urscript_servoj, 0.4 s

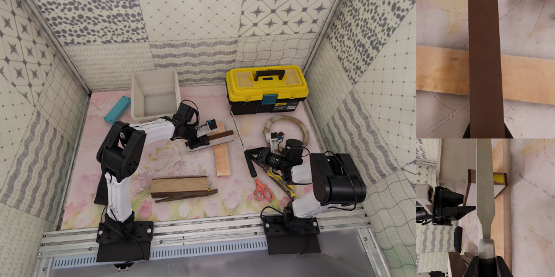R joints -2 87 13 40 -56 47, 275 -178 82, 51 80 -31, 3 -38 -92, 18. L joints -31 117 74 -18 28 42, 358 -4 54, 12 -63 -76, -98 -18 -1, 22. Camera -158 9 920, 52 -2 -85, -4 -100 0
servoj([-0.0395, 1.5171, 0.2230, 0.7018, -0.9783, 0.8169]) # right
rq_move(206) # right
servoj([-0.5481, 2.0389, 1.2918, -0.3119, 0.4804, 0.7247]) # left
rq_move(194) # left

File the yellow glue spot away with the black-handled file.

servoj([-0.0319, 1.5082, 0.2149, 0.7287, -0.9816, 0.8241]) # right
rq_move(255) # right
rq_move(255) # left
